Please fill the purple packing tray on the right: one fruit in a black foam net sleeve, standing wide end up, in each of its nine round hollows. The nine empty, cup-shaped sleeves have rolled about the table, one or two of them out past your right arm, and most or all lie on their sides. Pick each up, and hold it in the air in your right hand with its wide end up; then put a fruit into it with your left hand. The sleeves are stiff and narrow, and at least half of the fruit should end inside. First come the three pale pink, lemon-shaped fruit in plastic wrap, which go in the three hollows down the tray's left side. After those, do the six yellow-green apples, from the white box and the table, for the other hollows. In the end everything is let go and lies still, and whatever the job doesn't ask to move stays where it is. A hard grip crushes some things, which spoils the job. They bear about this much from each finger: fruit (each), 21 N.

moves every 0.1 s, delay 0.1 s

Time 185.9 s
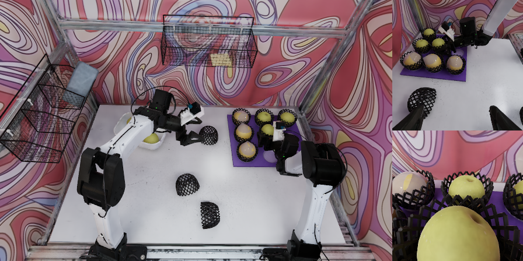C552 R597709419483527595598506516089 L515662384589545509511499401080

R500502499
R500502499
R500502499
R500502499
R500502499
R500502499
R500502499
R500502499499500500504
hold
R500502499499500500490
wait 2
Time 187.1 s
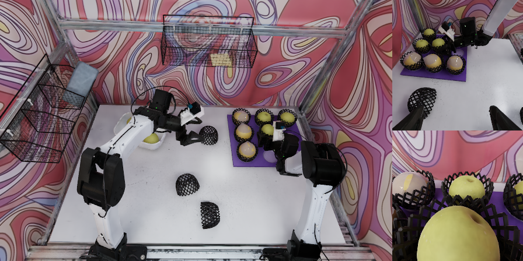C552 R596709419483527595598506516089 L516662384589544509511499401080

hold
hold
hold
hold
hold
hold
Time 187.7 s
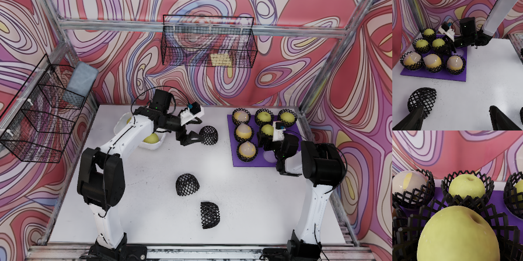C552 R596709419483528594598506516089 L516662384589544509511499401080

R501501500501500500504 L498501502499498501500
R501503499501500500490 L495503504499497502500
R502507499500500500493 L487506509499492504500
R504510498501500500493 L479509514498488507500
R504509499501500500493 L470514519498483510500
R503506499 L463516521497480512500
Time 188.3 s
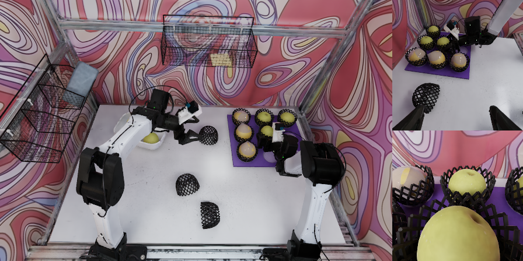C552 R596712419483529594598507516088 L512663387587547514516499401080

L460516521497478513500
L460512521498477513500
R501500499502500500514 L460509520499477513500
R501501499501500500507 L459506519499477513500
R501500499501500500506 L458504519500477513500
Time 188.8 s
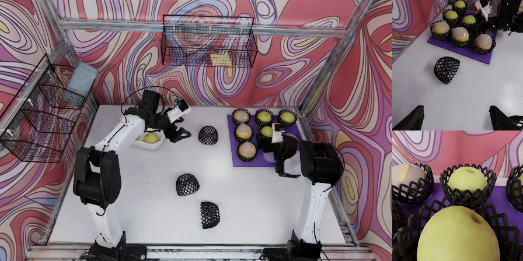C552 R596712419483527595598506516092 L498672396574560531540497408080

R501505498 L457503519500477513500
R500509497497500501500 L457503519500477513500
R499509497497499501500 L457503519500477513500
R499509497497500501500 L457503520500477513500
R499508497 L456504521500477513500
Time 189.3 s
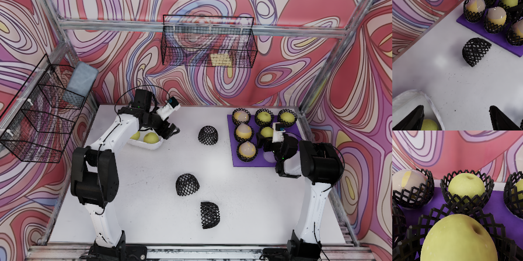C552 R597711419483525595598506517095 L484677404555570545562502421080

R500505498 L456505522500476513500
R500503499 L456506524499476513500
R500502498 L456509524498476513500
R501502496 L455511524498476513500
R502501488 L454511522498476513500
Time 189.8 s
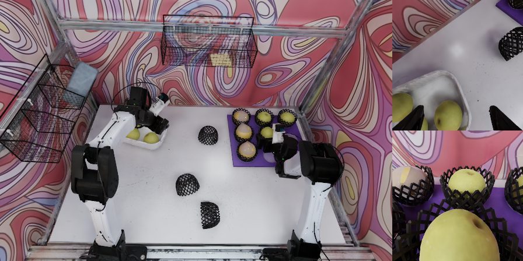C552 R597712419482526595598506516095 L471680411535576555577510437080

R503498483 L454511521498476514500
R505491474 L454509521498476514500
R507484469 L454509520498475514500
R508480464494499501500 L456509519497476513500
R507476465491496501500 L457509518497477512500
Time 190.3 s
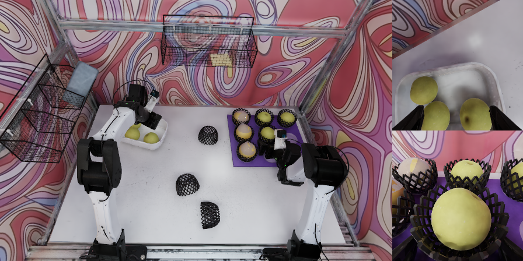C552 R598713409482529594598507516095 L455686421507581558589521460080

R506482465487492501500 L462509514497480510500
R503493463483488500500 L467508509498483509500
R499504471485488500500 L476504503498487507500
R499513470484487498500 L480503504499489507500
R502513469484486495500 L481502506499489507500
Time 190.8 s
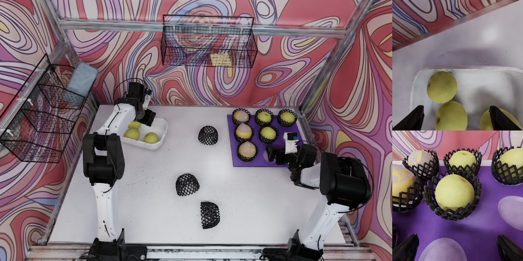C552 R603708398478541588597512519095 L446690426491583555593527475080

R497502468488484492500 L482503506499490506500
R493489471494482489500 L483504503499491506500
R478482472497480487500 L484504500499492505500
R468483470498480485500 L485503501499493505500
R462485465497480484500 L486503502500494505500
